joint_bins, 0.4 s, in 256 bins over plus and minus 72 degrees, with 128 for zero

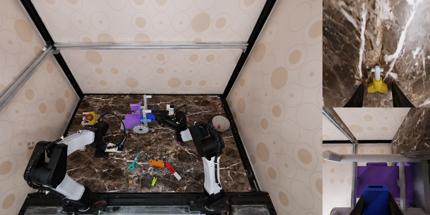R joints 21 121 56 65 -39 90, 449 -20 151, 50 86 0, 0 0 -100, 30. L joints -11 94 49 -45 0 78, 251 262 17, 1 -1 -100, -100 -4 -1, 42. Camera -109 -58 888, 64 -1 -77, 0 -100 1

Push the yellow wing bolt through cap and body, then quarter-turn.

128 128 128 128 128 128 64 128 129 129 127 128 128 68
